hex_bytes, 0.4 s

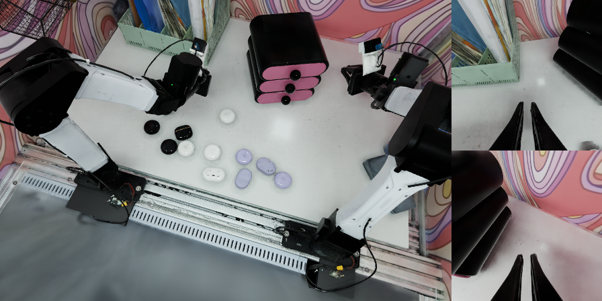R 385 603 530, -30 44 84, 94 -2 35, 10. L -69 603 524, 28 48 83, 93 7 -36, 10. Camera 696, 0 92 39, 100 0 0

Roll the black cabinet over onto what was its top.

8A18479239E8876749FFF8299EF82D7A97C87F8EF8
